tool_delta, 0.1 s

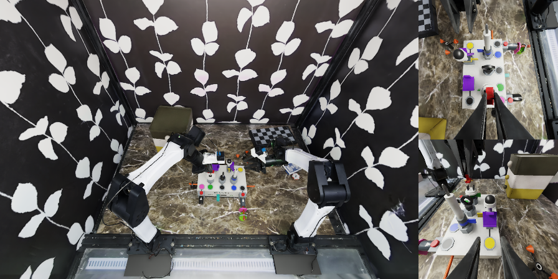R 195 744 450, -94 33 3, 3 0 100, 33. L 13 693 390, 55 84 -2, -6 2 -100, 13. Camera 886, 1 77 63, 100 -1 0

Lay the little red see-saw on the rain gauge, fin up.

R500500500500500500501 L502498500497504502487
